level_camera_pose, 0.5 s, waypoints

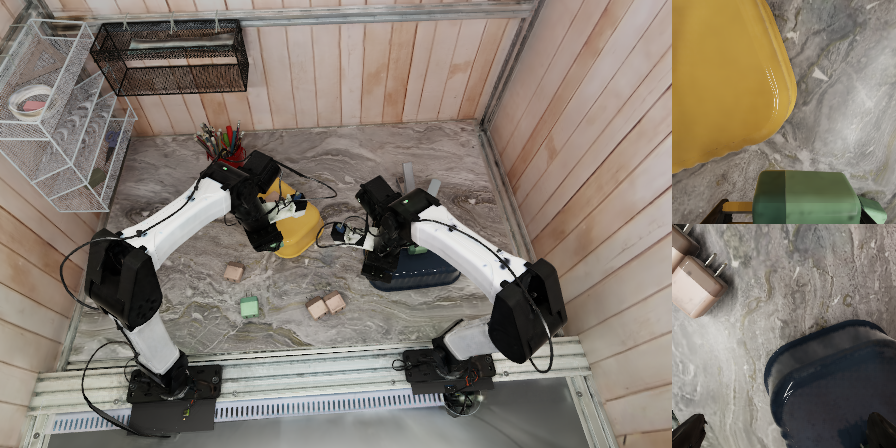R 81 819 409, -18 98 11, 25 -6 97, 92. L -164 822 468, 17 98 8, 44 0 -90, 62. Camera 948, -1 85 52, 100 1 0
R520705352482598511525494597092 L459705367517598508544500410062

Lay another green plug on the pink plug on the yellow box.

R510707347481598500489498599093 L457698393514598512566500425022
